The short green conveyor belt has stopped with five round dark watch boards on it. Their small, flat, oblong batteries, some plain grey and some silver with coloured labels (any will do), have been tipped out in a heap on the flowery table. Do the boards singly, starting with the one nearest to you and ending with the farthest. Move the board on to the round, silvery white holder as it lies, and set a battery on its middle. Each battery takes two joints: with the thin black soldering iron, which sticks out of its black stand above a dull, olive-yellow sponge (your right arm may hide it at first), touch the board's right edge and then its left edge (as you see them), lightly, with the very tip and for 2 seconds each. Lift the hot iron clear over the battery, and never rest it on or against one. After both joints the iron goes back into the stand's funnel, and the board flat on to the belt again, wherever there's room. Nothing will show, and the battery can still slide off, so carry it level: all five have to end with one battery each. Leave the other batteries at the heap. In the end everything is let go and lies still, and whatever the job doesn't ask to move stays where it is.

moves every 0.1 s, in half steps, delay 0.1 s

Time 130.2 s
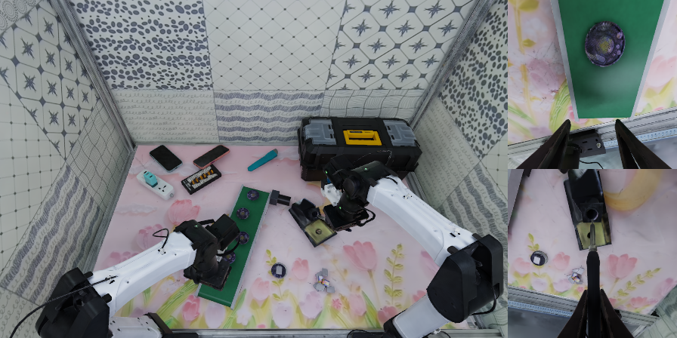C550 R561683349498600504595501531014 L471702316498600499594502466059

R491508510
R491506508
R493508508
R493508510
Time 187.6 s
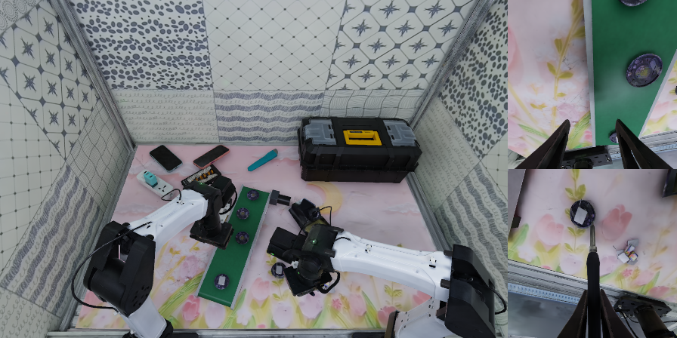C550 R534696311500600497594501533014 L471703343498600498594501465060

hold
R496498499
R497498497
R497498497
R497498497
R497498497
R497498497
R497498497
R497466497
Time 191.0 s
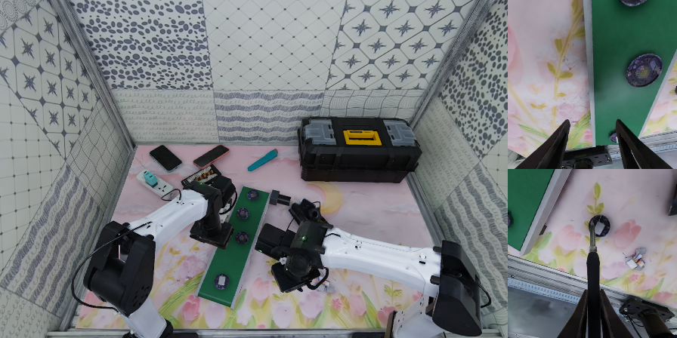C550 R526692313496600499593504537014 L471703343498600498594501465060

R501506496
R503506497
R503504499
hold
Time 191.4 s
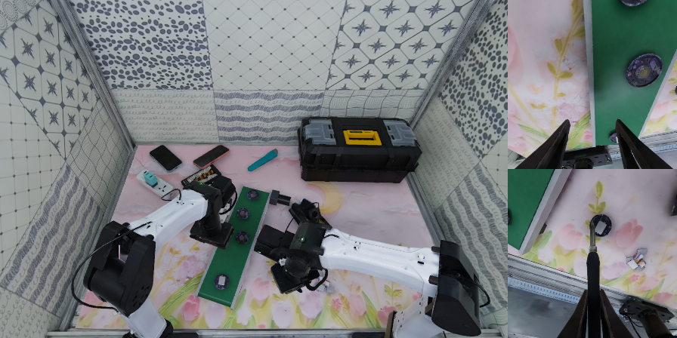C550 R526693313496600499593504538014 L471703343498600498594501465060

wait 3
R500504500
R500508500499500497490
R502514501497500495490
R503516499496500492490
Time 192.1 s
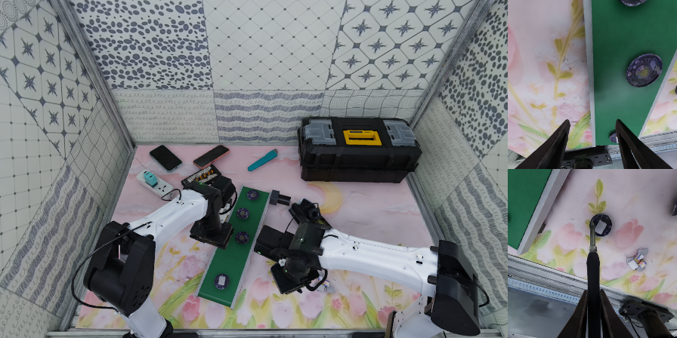C550 R526694313497600499592503538014 L471703343498600498594501465060

R500514500497500495490
R500510500497502495490
R502504501
R502504501
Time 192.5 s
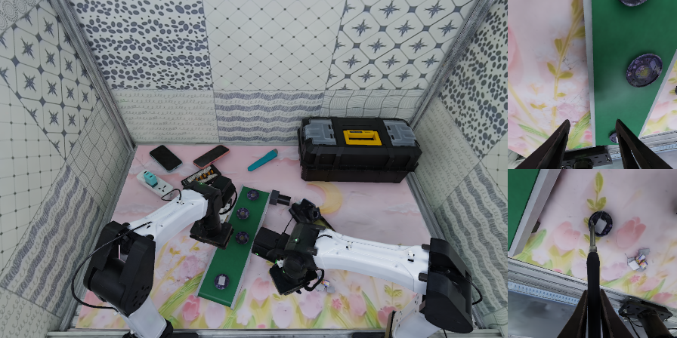C550 R526696312500600497592501538014 L471703343498600498594501465060

R502504501
R502504501
hold
hold
R502504501
R502504501
R502504501
R502504501
R502504501
R502504501
R502504501
R502504501
R502504501
hold
R502504501
R502504501
R502504501
hold
R502504501
hold
R502504501
R502504501
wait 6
R490472499
R477440499
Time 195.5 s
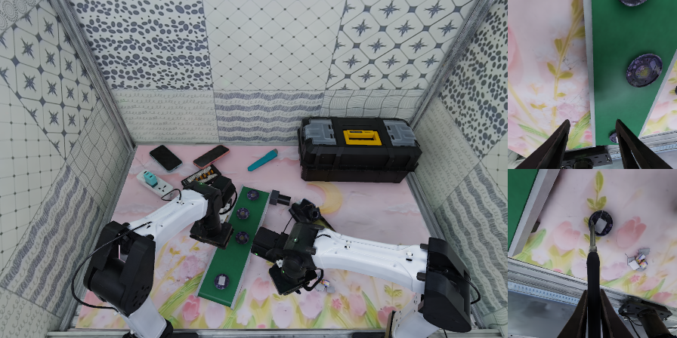C550 R525696312501600497592501538014 L471703343498600498594501465060

R482428498
R497426497
R519448493
R526462491
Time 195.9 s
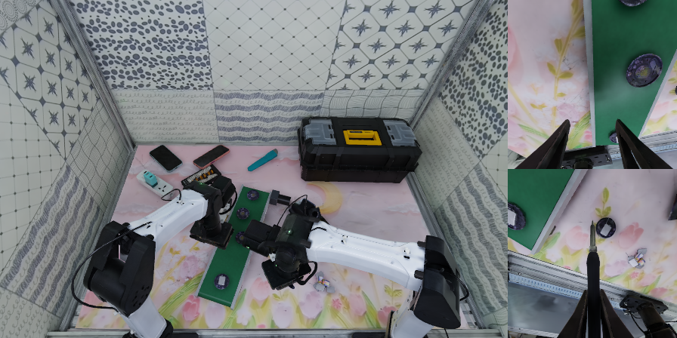C550 R521688313500600497592501539014 L471703343498600498594501465060

R518468495
R511470499
R506470502504502508490
R503472503504502508490
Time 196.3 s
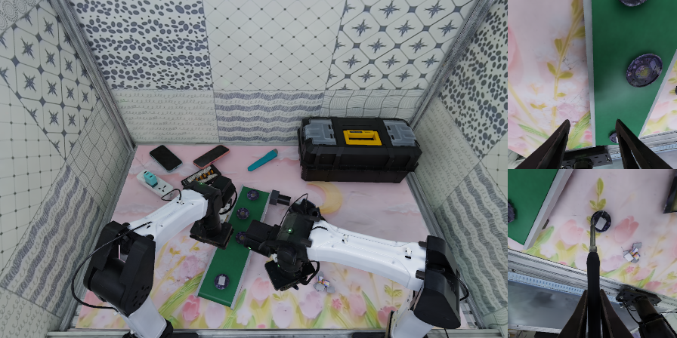C550 R524687312504600495592498539014 L471703343498600498594501465060

R517468514506502508490
R531468522506504508490
R551468537506504506490
R568476549505504504490
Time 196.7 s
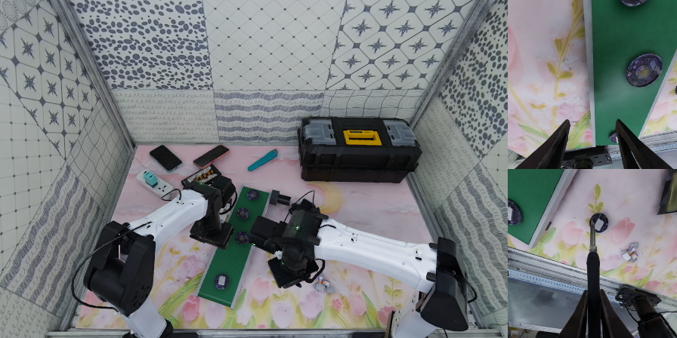C550 R525684314500600497593501537014 L471703343498600498594501465060

R572486544
R575488542505498497490
R575488542505496497490
R574488544505496497490
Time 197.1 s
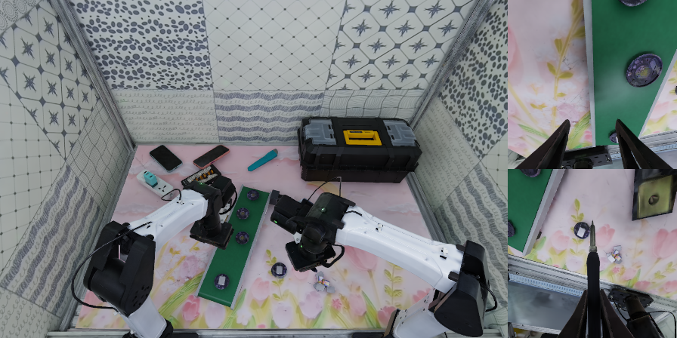C550 R536680322498600498595502532014 L471703343498600498594501465060

R577488547507496498490
R577488547507494498490
R576488545505494497490
R576486545505494497490
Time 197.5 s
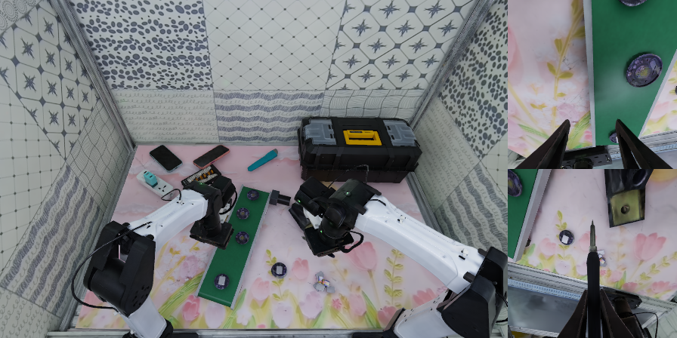C550 R547677330497600501596503529014 L471703343498600498594501465060

R574486546505494497490
R566484544506494500490
R557480539508492500490
R547478536508492502490
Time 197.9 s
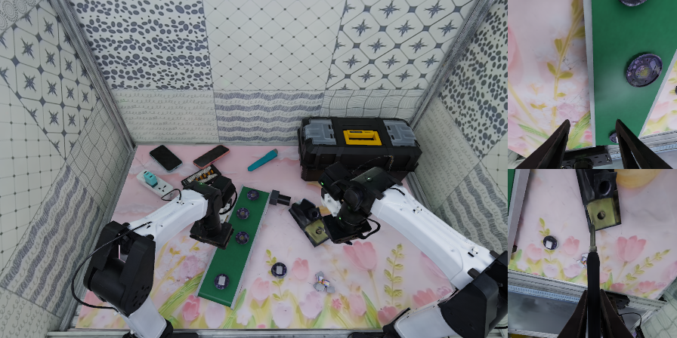C550 R559676337498600501596502526014 L471703343498600498594501465060

R525494535508492502490
R508508534506492502490
R496514526504492501490
R491522529504494501490
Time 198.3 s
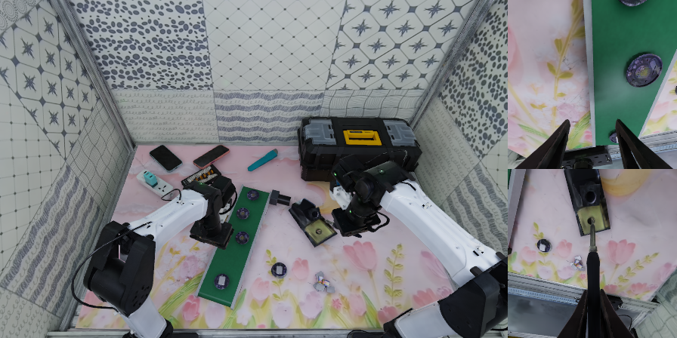C550 R564675341498600503596502528014 L471703343498600498594501465060

R491524529
R492524527
R493520521
R498518514
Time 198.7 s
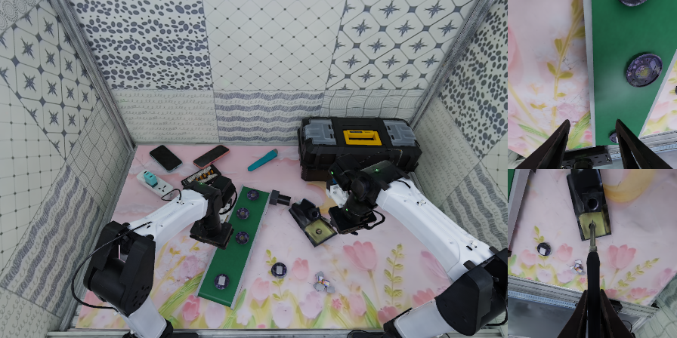C550 R562677344497600504596502529014 L471703343498600498594501465060

R499514510
R500514508
R499518510
R498520514
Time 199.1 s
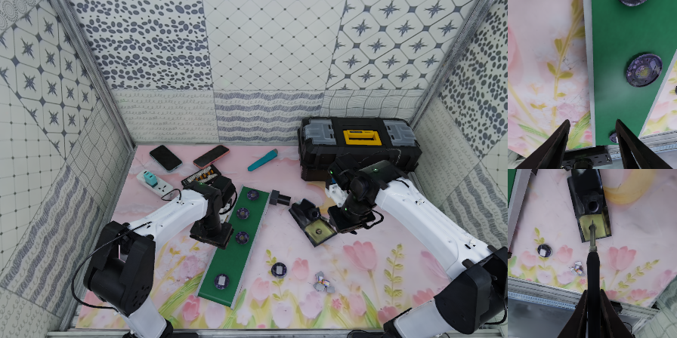C550 R562677344497600504596502529014 L471703343498600498594501465060

R497522516
R497520516
R498518514
R498518512
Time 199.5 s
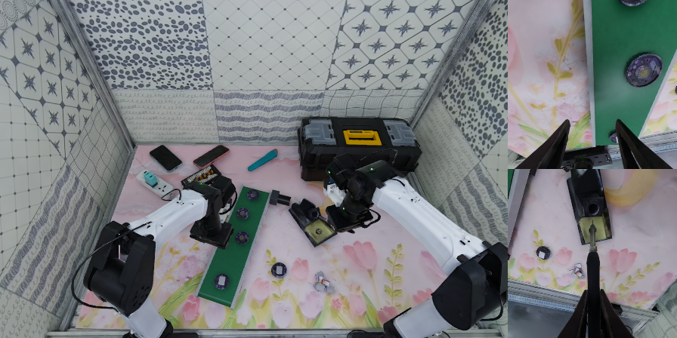C550 R561679346497600504596502530014 L471703343498600498594501465060

R499516510
R501516511
R501514509
R500512506
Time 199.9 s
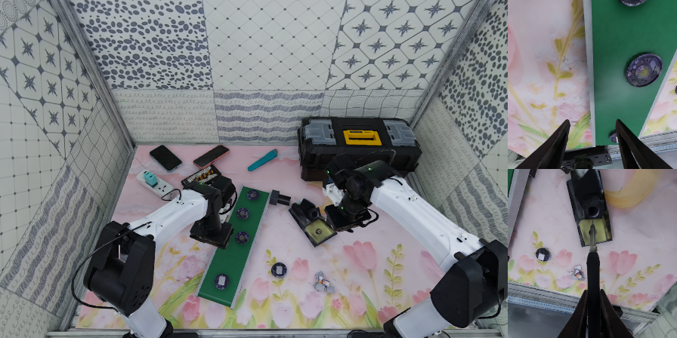C550 R561680347497600504596502530014 L471703343498600498594501465060

R501510504
R501510503
R501510503
R501508503
R501504503
